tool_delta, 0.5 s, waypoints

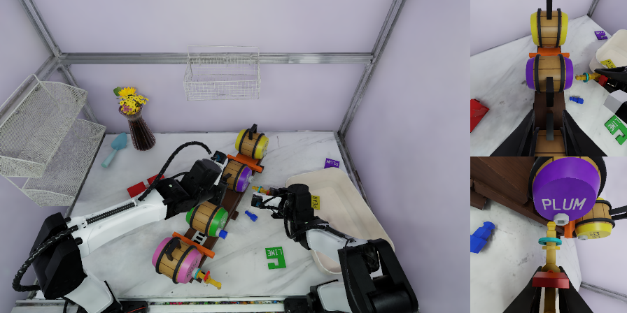R 131 783 479, -34 50 80, 22 -78 58, 19. L -53 694 458, 33 69 64, 89 0 -46, 40. Camera 884, 0 77 64, 100 0 0

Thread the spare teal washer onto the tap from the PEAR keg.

R487512518489499498481 L500501500500500501499
